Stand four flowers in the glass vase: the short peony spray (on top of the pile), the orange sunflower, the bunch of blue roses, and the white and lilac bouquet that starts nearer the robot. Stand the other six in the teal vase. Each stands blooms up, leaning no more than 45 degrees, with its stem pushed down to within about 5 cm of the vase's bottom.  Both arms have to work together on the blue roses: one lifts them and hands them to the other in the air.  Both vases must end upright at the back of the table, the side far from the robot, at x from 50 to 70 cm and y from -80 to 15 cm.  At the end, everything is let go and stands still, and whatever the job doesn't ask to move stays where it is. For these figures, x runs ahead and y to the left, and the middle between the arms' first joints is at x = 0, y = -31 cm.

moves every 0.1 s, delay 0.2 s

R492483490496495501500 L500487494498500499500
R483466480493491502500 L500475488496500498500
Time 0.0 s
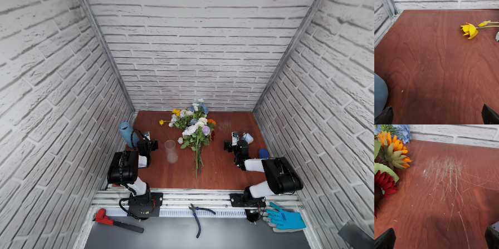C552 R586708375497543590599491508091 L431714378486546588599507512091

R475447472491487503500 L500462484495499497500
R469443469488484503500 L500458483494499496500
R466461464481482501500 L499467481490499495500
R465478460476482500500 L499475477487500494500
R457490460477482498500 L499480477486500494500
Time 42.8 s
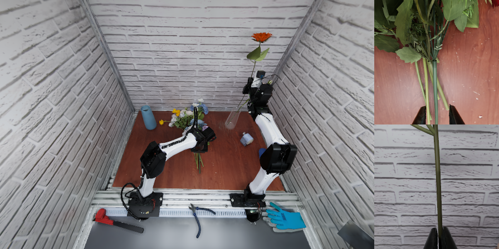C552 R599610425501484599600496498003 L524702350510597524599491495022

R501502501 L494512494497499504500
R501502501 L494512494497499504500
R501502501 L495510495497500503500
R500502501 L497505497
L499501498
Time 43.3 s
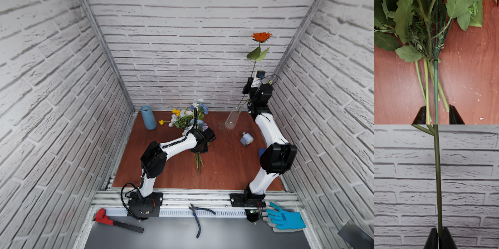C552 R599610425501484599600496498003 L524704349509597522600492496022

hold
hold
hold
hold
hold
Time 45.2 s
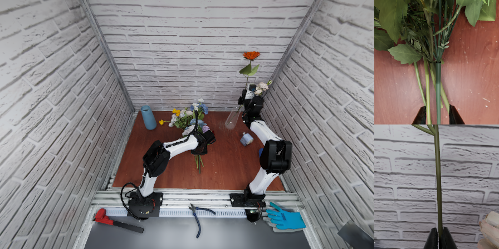C552 R599635427501490599600492498003 L524712349507598520600494496022

R492534502502500492499 L505515509503500498500
R490533502501500491499 L503512508
R487534502500500490499 L501509507
R483537502500499489499 L500508506
R485536502499500490499 L499507505
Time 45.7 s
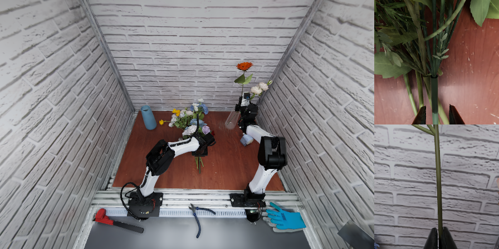C552 R599651428501491600599485498003 L526719350508598521600493495022

R488534502499501490499 L498506505
R491526500500501492499 L497506504
R492521499501502493499 L497505504
R495513497501502496499 L496505504
R497508497 L496504504
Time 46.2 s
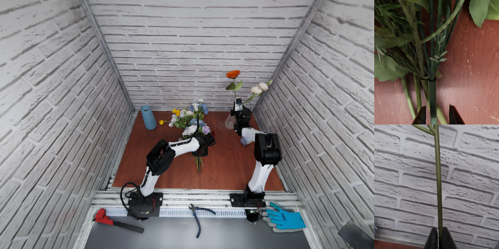C552 R594664430498495600596474500003 L526720351508597521600493495022

R498504496 L497503503
R499504496 L498501503
R499504496
R499505496
R498504497
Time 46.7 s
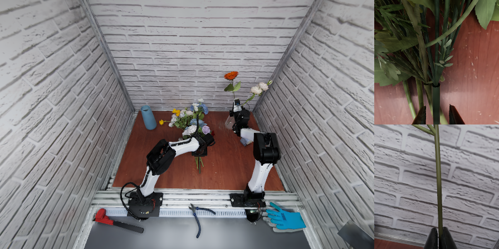C552 R593665431499494600596471499003 L526721351508597521600493495022

R499502498
hold
hold
hold
hold
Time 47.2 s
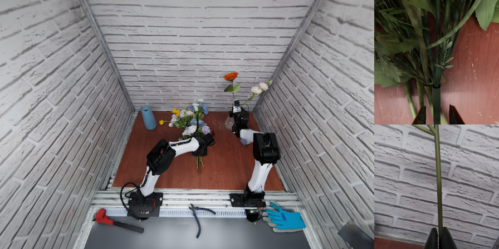C552 R593666430500494600596471498003 L526721352508597522600493495022

R500500500500499500514 L500500499500500500478
R500500500500499500513 L500500499500500500478
R500500500500499500509 L500500500500500500492
L501500500500500500495
L500500500499500500495
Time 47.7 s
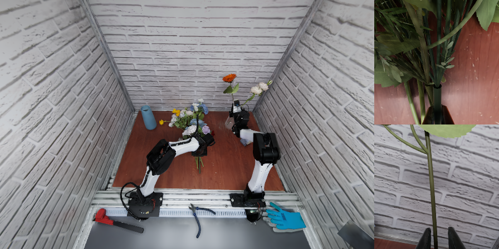C552 R593666430500494600596471498015 L525721352507597522600494495006

L501500499499500500495
hold
hold
hold
hold
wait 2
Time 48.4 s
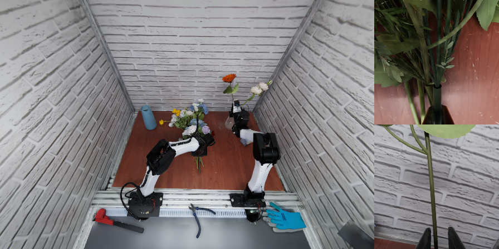C552 R592666430499493600596471499015 L525721352507597522600494495006

hold
hold
hold
R500501487 L501495500
R500501475 L501490499
R499496459 L501484498501500499495
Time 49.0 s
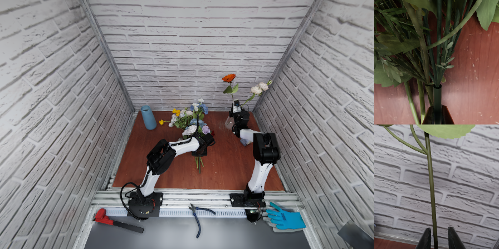C552 R592667430499494600596471499015 L525721352507597522600494495006

R499482451503499501500 L501479497503500499495
R496471447503495504507 L501474496505500499495
R491462446504490507507 L500467496507500499495
R487459448502485511513 L499459494510499499495
R483464450498481513510 L500452494513499498495
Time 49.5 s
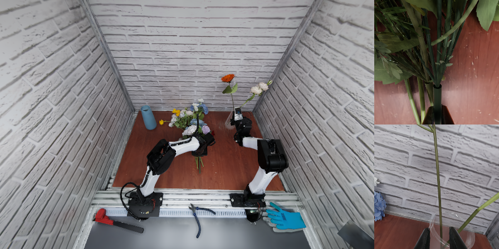C552 R592670413497500600596471503019 L525720351506598520600495495006

R482472452493478515514 L501447497517499497495
R479479452490476515509 L500446499519499497495
R477484451488475516514 L497449499520498498495
R476487450487475516510 L494452497520498499495
R481496465489481512505 L492453497520497499495
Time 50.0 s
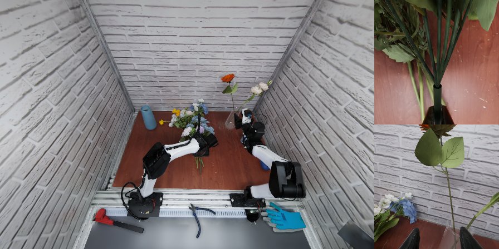C552 R587654393475497597596485524041 L527709347507595530600494493006

R486503480491488508500 L492453497520497499495
R491509492492493505500 L492462500516497499495
R495509496494496503500 L492472503512497499495
R498505497496498502500 L491480505509497499495
R499502498 L492483504507497499495
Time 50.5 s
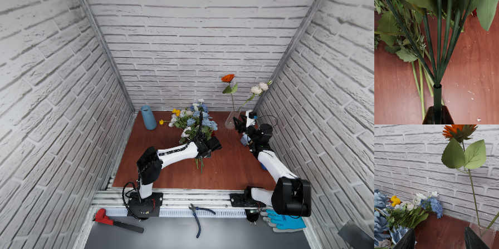C552 R582651383459501591591498541048 L527698345508589544600495491006

L493484504507498499495
R501498499 L493484503506498498495
R501497499 L495485503506498498495
R501496499 L498488502504499498495
R500495499 L501494502503500499495
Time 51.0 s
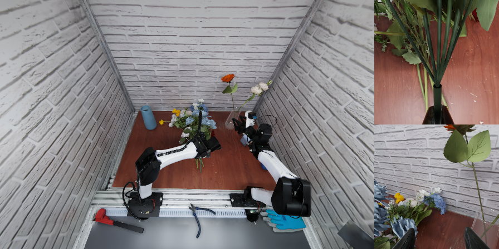C552 R581653383457504590590501543048 L525695345507588548600496493006

R500496499 L502499500
R500498500 L502501500
L502501500
hold
hold
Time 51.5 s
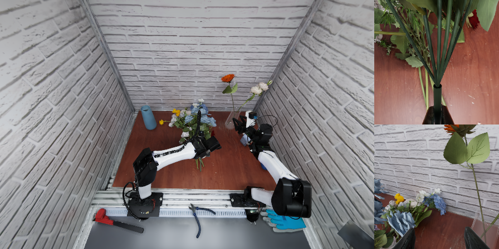C552 R581652382457503590590501543048 L525693346508586551600495494006

R490497493501493500500 L500493504505507496495
R480496486501487501500 L499485508510514492495
R472495480502481501500 L499477511514519488495
R468496476502478501500 L505467515516522485495
R466498475501476501500 L511464519518524483495
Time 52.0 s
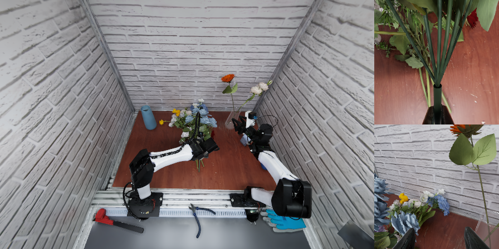C552 R579651380452502588588501548048 L523693345513583554599494486006

R465498474501475501500 L514466518519526483495
R463496473501475501500 L515466516519528483495
R462495472502474501500 L516463516520529482495
R462495471502474502500 L518459515521529481495
R463494471502475502500 L519457513521529480495
